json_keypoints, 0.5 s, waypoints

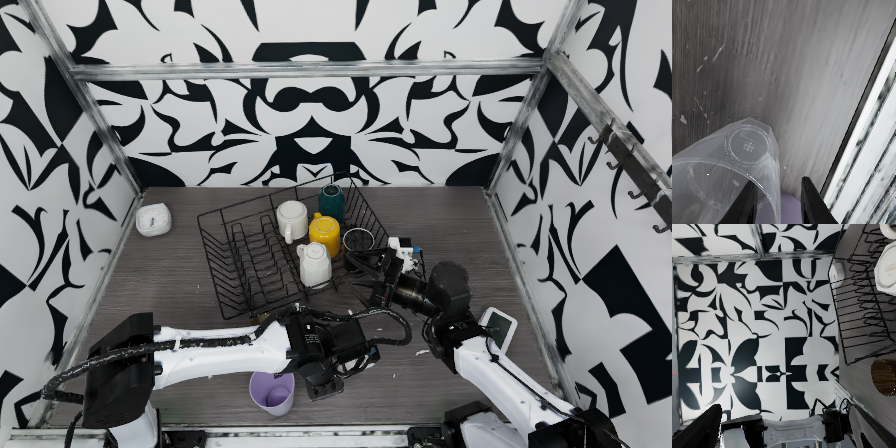R 263 -94 270, 43 90 0, -2 0 -100, 95. L 119 -43 81, 8 -15 -99, -97 -24 -5, 29. Camera -121 -56 889, 63 -1 -78, -1 -100 0
{"right": {"points": [211.2, -202.5, 270.4, 263.8, -94.4, 327.4, 261.6, -93.9, 212.4]}, "left": {"points": [108.9, -25.1, 199.7, 94.8, -48.6, 80.3, 142.7, -36.7, 82.5]}}

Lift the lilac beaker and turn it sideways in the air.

{"right": {"points": [211.1, -202.5, 270.3, 263.8, -94.4, 327.7, 261.5, -93.9, 211.7]}, "left": {"points": [101.8, -14.4, 262.4, 89.1, -39.1, 143.0, 137.5, -25.8, 145.7]}}
